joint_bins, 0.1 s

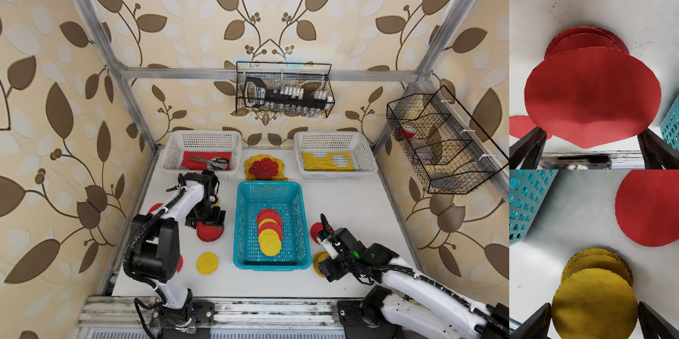R joints 38 53 28 -47 3 8, 145 -196 55, 26 16 -95, 50 -86 -1, 81. L joints -11 99 72 -71 1 -8, 272 243 84, -12 0 -99, -6 -100 1, 88. Camera -99 76 900, 62 -1 -79, -1 -100 0

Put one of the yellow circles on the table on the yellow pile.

129 128 126 130 129 129 210 128 129 126 131 128 128 234
